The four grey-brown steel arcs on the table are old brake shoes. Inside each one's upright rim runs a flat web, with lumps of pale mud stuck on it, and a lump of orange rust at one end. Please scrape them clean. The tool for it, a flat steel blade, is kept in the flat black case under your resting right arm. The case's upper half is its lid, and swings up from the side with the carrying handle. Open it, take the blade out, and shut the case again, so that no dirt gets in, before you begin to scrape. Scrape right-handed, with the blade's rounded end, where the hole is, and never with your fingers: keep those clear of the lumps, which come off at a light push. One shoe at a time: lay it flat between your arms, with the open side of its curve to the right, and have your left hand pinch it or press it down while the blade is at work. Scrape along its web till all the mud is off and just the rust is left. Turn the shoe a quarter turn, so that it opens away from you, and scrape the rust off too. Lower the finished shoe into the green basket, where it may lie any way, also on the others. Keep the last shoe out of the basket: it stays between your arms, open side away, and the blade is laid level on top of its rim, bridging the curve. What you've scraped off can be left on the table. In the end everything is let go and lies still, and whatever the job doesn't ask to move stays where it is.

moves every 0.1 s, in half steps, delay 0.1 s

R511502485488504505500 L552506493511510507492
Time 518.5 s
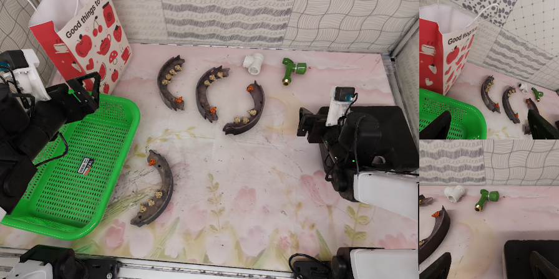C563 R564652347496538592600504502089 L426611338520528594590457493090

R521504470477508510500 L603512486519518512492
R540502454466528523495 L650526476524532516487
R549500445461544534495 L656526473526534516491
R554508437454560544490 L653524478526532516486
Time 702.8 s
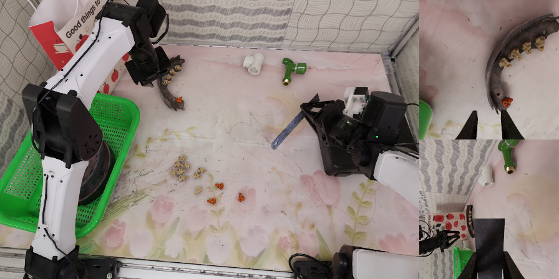C563 R553647343450546573544587475026 L454656372503598517588489547027

L504572500491496515500
L506560497493498509500
L506544499495498507500
L506540499496498504500
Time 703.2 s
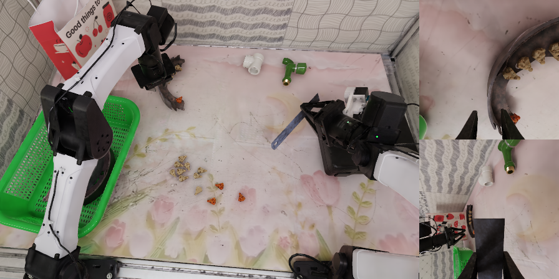C563 R553647343450546573544587475026 L453664374495599516588497548027

L506542499494498505500
L506546495494498503500
L508550495492498503500
L505550493492498503500
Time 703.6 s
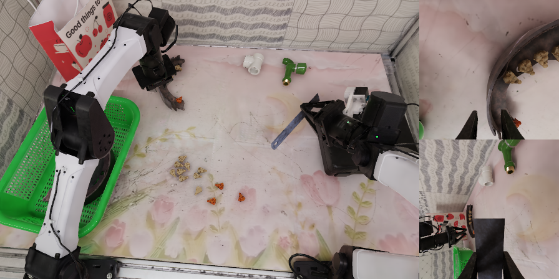C563 R553647343450546573544587475026 L453666375495599516588497548027

L507548493492498503500
L507540493492498503500
L507536493494498503500
L505530493494498503500
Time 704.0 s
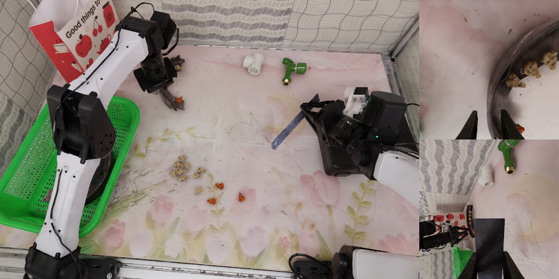C563 R553647343450546573544587475026 L453668375494599514588498548027

L505526493494498503500
L505526493
L505526493
L505524491
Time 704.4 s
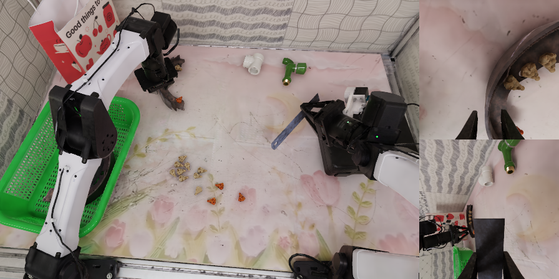C563 R553647343450546573544587475026 L454669375494599514588498548027

L503516494
L502506496
hold
hold
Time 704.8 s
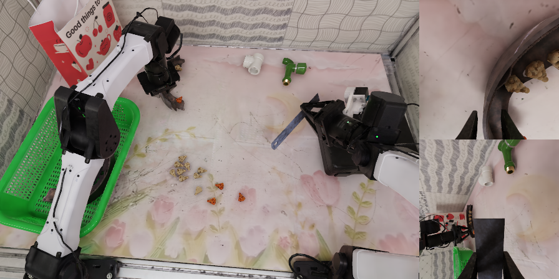C563 R553647343450546573544587475026 L455672374493599512587500548027

hold
L498500500500500500474
L498500500500500500474
L498500498500500500489
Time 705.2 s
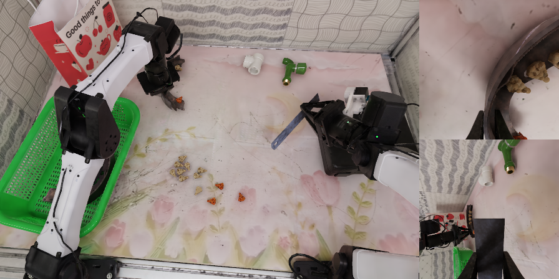C563 R553647343450546573544587475026 L454672374492599512587501549009

L502500496498500498495
L501476490500500498494
L501450486502498498494
L518434476502496496494
L535418465504494496494
L555416443505494493494
L570414427509496493494
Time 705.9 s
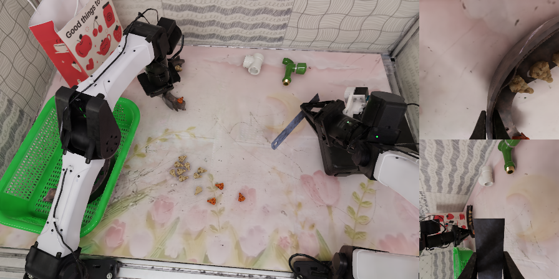C563 R553647343450546573544587475026 L455672373491599511586502550007

L577412419511500489494
L581410420511502489494
L578410430515504487494
L572410437515502487494
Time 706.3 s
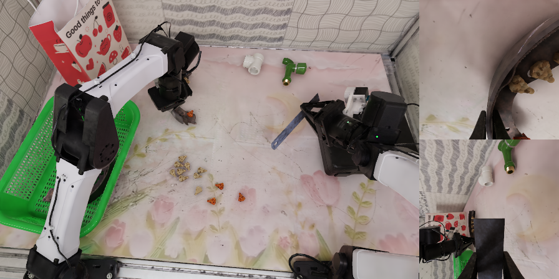C563 R553647343450546573544587475026 L464671359488599507585506553007

L556412455517502486494
L556414453515502487494
L559420446515502487494
L564422436513504487494
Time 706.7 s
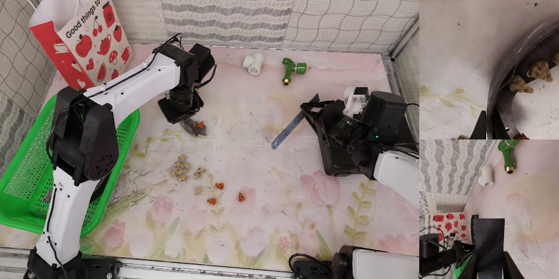C563 R553647343450546573544587475026 L471670349488599507584506553007

L555422449513504487494
L559424446513506485494
L561426444513506485494
L566430436513508485494
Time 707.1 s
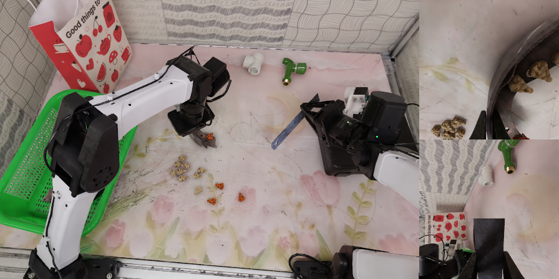C563 R553647343450546573544587475026 L478670340487599508585507553007

L556428451513508485494
L554442457510510483494
L547454467510510483494
L538456478510510483494
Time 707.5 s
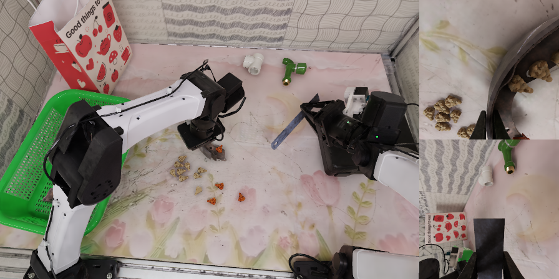C563 R553647343450546573544587475026 L484671331487599509586506551007

L531466483509510485494
L527472483505512486494
L527478483503512486494
L526484481501514488494
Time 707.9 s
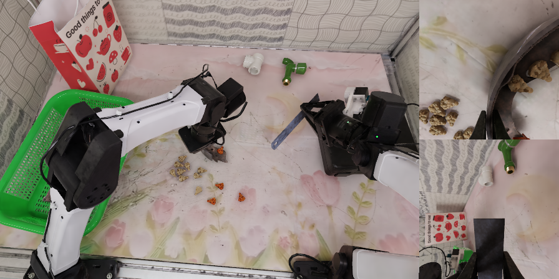C563 R553647343450546573544587475026 L485672331488598512585504552007

L524490482499514488494
L522494480497512490494
L522500478497512490494
L522506478495512492494
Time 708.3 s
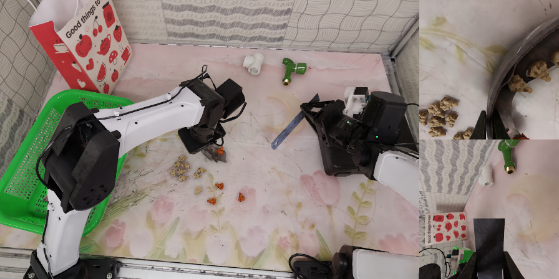C563 R553647343450546573544587475026 L484672331489598514586502551007

L520510476495512492494
L520510476493512493494
L518510474493512495494
L518510474491512495494
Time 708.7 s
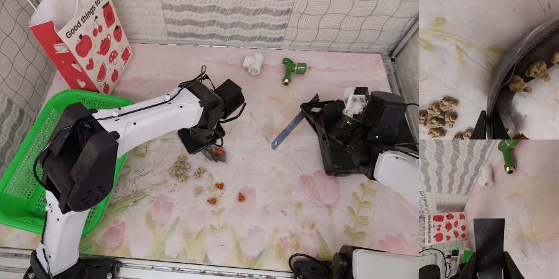C563 R553647343450546573544587475026 L484672331489598515586501551007

L518510474491512495494
L518510474491512495494
L518510474491512495494
L518510474491512495494
L518510474491512495494
L518510472491512495518
L515508470491512495518
L513498471490516497515
L506482477490518499500
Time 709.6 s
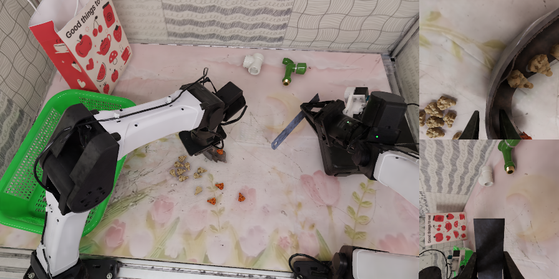C563 R553647343450546573544587475026 L485672330490598515587501549023

L510468479486544499500
L510452483484568499500
L507450491484604499500
L503452506488632499500
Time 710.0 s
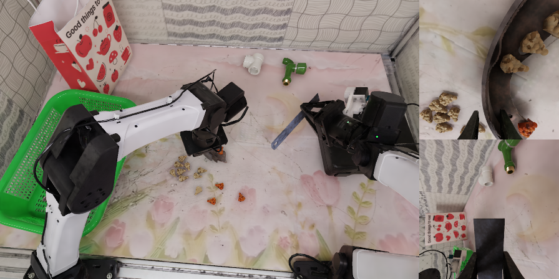C563 R553647343450546573544587475026 L487671327492599510595504530024

L493456511488646499500
L487454511486652499500
L489454513486660497500
L494454519487662495500
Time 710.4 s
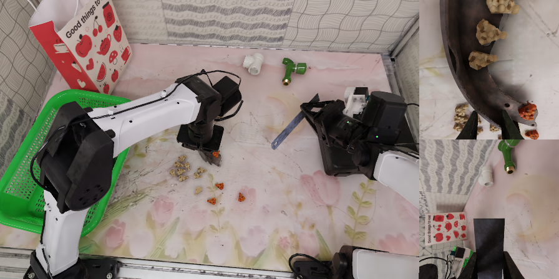C563 R553647343450546573544587475026 L484670327494600503595507468026

L508456519489664493500
L512462519491662495500
L499482516495656507500
L493496515498652516500
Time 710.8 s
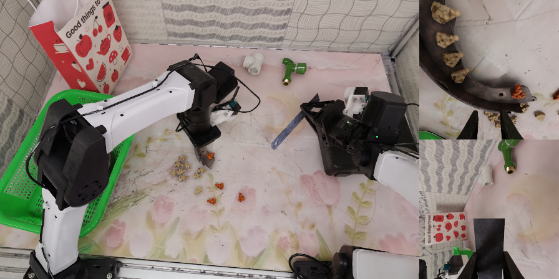C563 R553647343450546573544587475026 L485664330498600503546503411025

L493500515502652518500
L494496517506652518500
L499492516508652517500
L502494518508652517500
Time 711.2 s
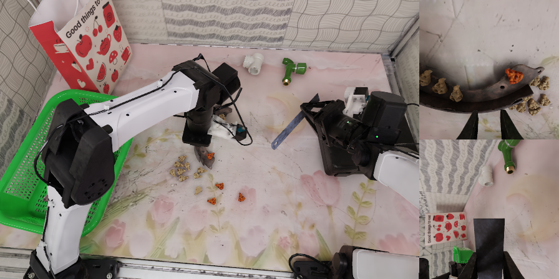C563 R553647343450546573544587475026 L484665331493600505475503403025

L499496514507638515500
L499492514507626513500
L501492512509584505500
L505488514510548499500
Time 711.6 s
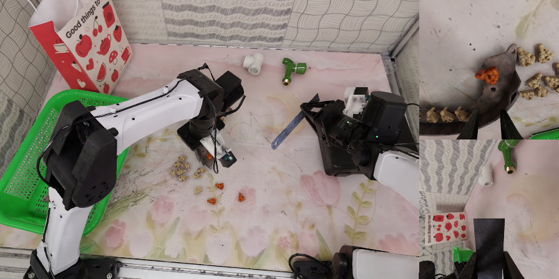C563 R553647343450546573544587475026 L485668331490599510422498438025

L501504514508520497500
L499518512508506495500
R513490515506512499490 L495522509504500498500
R525478528512522497490 L491528507
